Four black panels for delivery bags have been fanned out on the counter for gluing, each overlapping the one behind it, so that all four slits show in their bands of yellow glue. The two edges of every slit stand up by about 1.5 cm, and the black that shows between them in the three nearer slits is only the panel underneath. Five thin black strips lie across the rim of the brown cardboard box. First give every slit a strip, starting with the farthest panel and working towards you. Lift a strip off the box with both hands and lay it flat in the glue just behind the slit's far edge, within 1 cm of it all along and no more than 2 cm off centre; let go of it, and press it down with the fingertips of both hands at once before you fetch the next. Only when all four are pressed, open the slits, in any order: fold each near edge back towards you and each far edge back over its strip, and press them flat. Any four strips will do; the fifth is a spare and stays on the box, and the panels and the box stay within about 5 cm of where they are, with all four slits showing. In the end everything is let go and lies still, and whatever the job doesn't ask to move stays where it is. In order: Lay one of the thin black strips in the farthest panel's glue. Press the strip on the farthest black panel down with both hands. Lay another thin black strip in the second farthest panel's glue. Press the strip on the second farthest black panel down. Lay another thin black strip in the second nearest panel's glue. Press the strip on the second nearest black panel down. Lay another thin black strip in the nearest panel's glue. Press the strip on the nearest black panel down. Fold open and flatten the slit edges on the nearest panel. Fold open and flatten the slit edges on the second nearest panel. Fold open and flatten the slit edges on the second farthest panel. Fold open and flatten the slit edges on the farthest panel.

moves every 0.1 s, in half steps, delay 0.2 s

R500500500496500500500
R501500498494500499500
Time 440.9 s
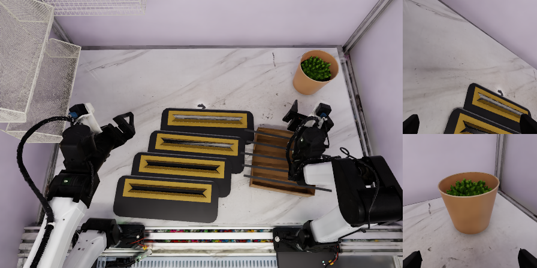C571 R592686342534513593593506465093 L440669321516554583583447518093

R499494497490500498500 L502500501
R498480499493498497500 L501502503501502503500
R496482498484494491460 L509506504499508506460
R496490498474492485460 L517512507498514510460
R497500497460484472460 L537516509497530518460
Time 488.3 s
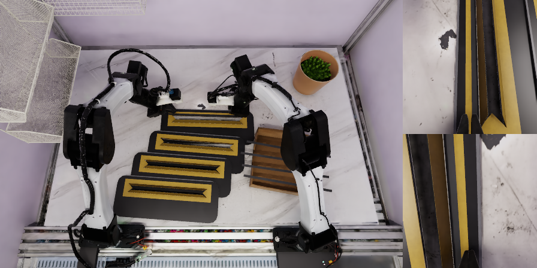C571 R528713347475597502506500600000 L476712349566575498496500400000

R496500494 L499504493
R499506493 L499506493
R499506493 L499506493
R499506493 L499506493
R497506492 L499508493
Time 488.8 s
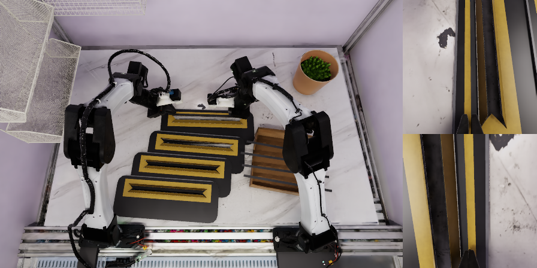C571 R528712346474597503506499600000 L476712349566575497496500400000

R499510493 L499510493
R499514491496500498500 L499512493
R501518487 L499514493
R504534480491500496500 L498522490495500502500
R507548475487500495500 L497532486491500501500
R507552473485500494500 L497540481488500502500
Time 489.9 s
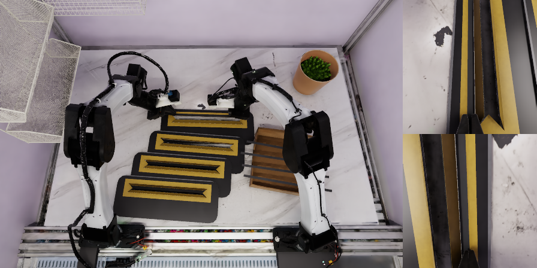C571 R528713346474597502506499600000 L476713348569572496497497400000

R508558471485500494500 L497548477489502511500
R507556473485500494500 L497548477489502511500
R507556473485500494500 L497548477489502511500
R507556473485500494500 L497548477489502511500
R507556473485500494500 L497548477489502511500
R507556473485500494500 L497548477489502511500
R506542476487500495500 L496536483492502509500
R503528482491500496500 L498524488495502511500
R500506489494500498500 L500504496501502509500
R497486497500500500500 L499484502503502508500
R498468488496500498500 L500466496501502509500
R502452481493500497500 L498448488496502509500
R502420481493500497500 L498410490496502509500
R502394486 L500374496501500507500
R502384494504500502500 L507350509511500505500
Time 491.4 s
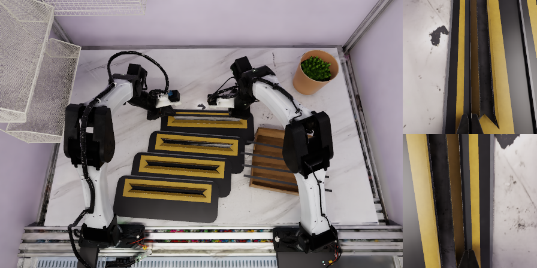C571 R528710345475597500505501600000 L476712346568573493497493400000

R505384498509500504500 L512344518520498504500
R531410478509500504500 L537376509520498504500
R554432464509502504500 L559412495517498507500
R594456433504502502500 L595444466509500508500
R619472425502504501500 L618458452508502508500
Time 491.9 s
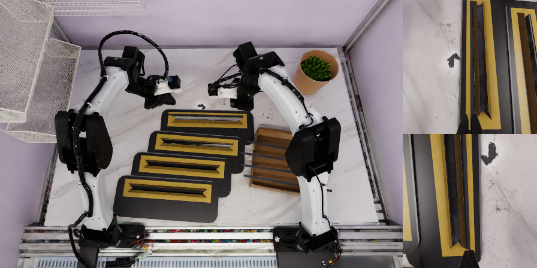C571 R530692343474596503506498600000 L480692348567574496497498400000

R631480421502504501522 L633466443508502508522
R631482421504502502522 L636464447510502507522
R628484420506498502515 L634462451512500507516
R625486416506498502500 L633462452513498505500
R623488420505496504500 L633460452513498505500
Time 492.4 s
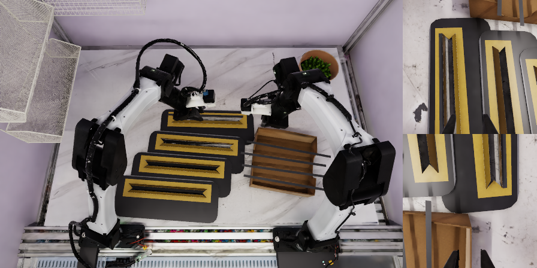C571 R558689325476597502513501599022 L508692332561578487488493401021

R622490422505496504500 L636458456514500504500
R613498433506498502500 L631462467515500500500
R605506438504500502500 L625480473514502497500
R572514454504500502500 L588506483509498499500
R547520466501500503500 L561516494509498499500
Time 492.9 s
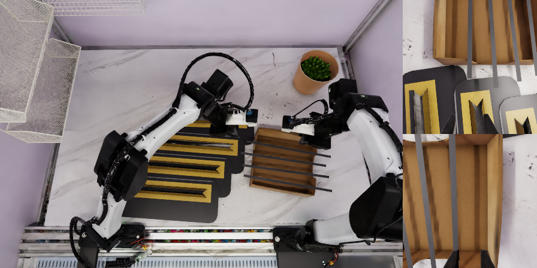C571 R582689312476597506520499598022 L532688318558580484481495402021

R518520477 L533508510510496498500
R504514486501494503500 L520498519510494496500
R497506492501494503500 L514490523511494494500
R498500495 L510490522510494496500
R498500495 L509492519510496496500
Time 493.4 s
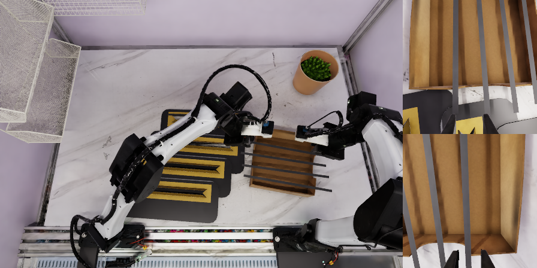C571 R591693306476597506521499598022 L541693313556581482479493403021

R496500494 L507492518510496498500
R496500494 L507492518510496498500
R497500492 L507492518510496498500
R497500492 L506492516508496497500
R498498495 L506492511507498499500
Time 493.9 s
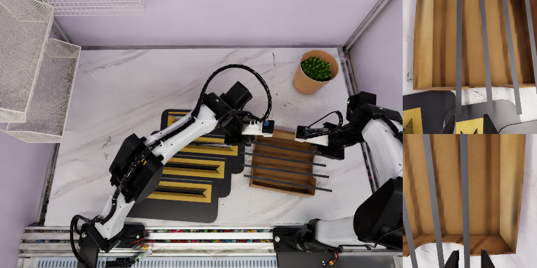C571 R591693306476597506521499598022 L541693314556581483479494402021

R497496497 L504492506
R498496499 L501494503
L501492503
L502492501
L502492501
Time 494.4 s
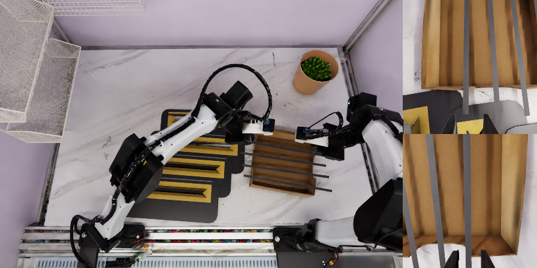C571 R591693306475597506520499598022 L542693315556582487481497402021

L502492501
L502492501
L502492501
L502492501
L502492501
L500494500
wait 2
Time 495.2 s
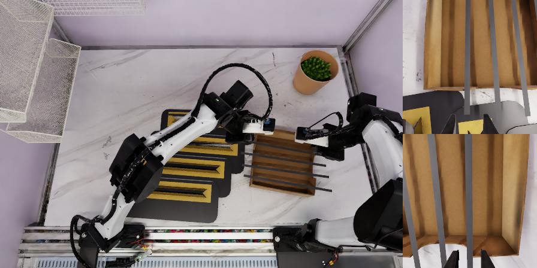C571 R590693306475597506520499598022 L542693316557581487481498402021

hold
R503502503 L503500499
R505504504503500499500 L506502502501500498500
R509514508505500498500 L513512505502500496500
R513524510505502498500 L518524508
R512538507 L517540505
R509546504 L514558502
R504546502500498500500 L508568497
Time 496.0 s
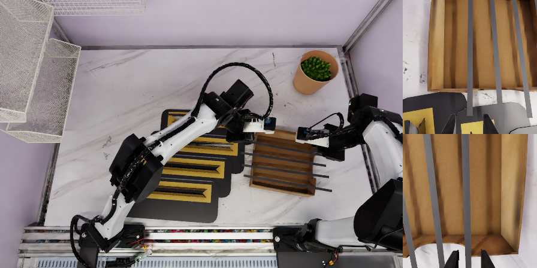C571 R592694306475597507522498598022 L543692317558580489481500402021

R502544501 L502574490494500504500
R501534503497498501500 L500566489493502506500
R500528500 L500554489494502504500
R501520503 L500542489494502504500
R500518500 L500536489
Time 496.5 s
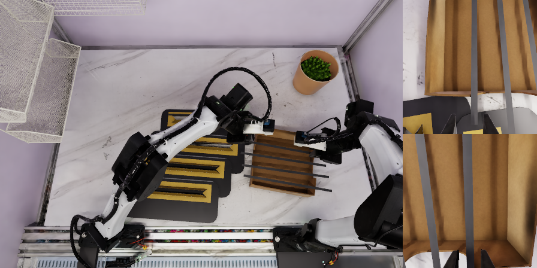C571 R592699305475597507521498598022 L544698317558580489481500402021

R500518500 L500536489
R500518500 L500536489
R499518497497500501495 L500536489496502505495
R499518497497500501495 L498532488497502503495
R499514497497500501494 L499522491497500503494
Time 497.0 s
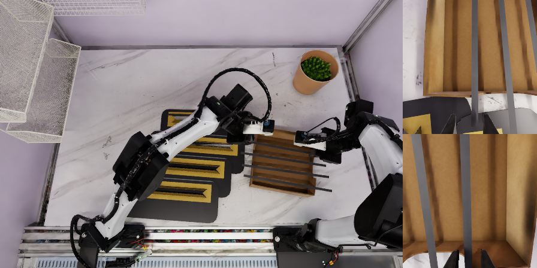C571 R592700306475597508521498598020 L544699317558581488481499402020

R499508502498500499494 L500510496498500499494
R501502503500500500494 L502500501501500498494
R500500500500500500495 L502496501501500498495
R500498500500500500495 L500496500500500500495
R500498500500500500495 L500496500498500499495
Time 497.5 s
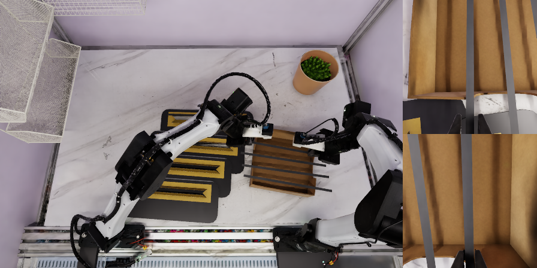C571 R592702305475597507521499598008 L544703316557581487480498402009

R500498500500500500495 L500496500498500499495
R500498500500500500495 L500496500500500500495
R500498500500500500495 L500496500500500500495
R500498500500500500507 L500496500500500500507
hold
hold
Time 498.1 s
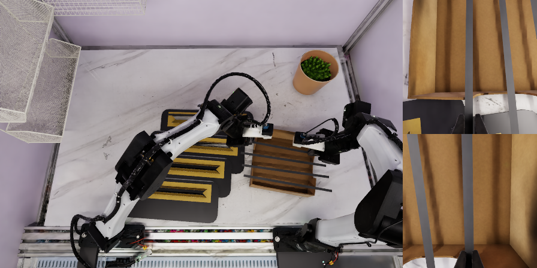C571 R592702305475597507521499598007 L544703316557581487480498402006

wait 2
R498494495497500501500 L498494499497500501500
R497490492495500502500 L495492496
R498478490 L495480496497500503500
R497466492 L494468498
R496456498 L495456502
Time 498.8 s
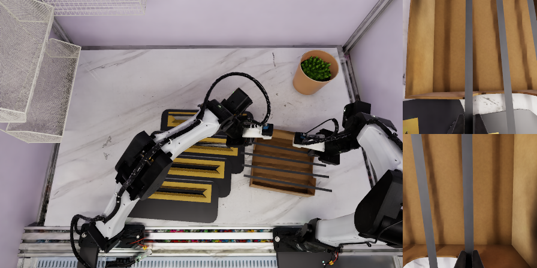C571 R592701305475597505521500598007 L543702315557581485480496402007

R497450503503502499500 L494450504503500499500
R487452510505504498500 L485454505505500498500
R477458514507506499500 L474458504506500496500
R455468520507506499500 L447466501505500498500
R434476526506508501500 L428474500
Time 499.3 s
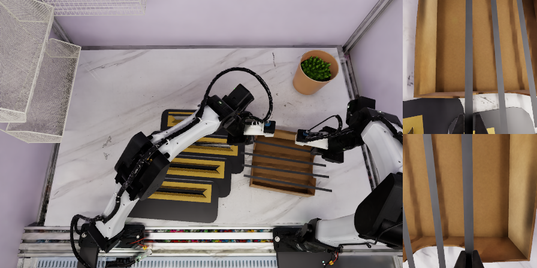C571 R592696305475597504521501598007 L543697315557581485480496402007

R412480532506508501500 L406480501
R403482539509508499500 L394482503505502498500
R392482543511508500500 L385482505507502499500
R389480546511508500500 L379480507507504499500
R386482547511508500500 L379482507507504499500
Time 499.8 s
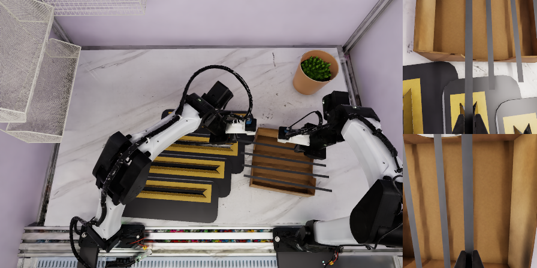C571 R574695307474597501518503598007 L525696316556581485484493402007

R385488547509506499500 L377486502505504498500
R382494543508506501500 L375490497503504499500
R380494542506506501500 L376490495
R381494540506504501500 L377488498503504499500
R381494540506504501500 L378486496
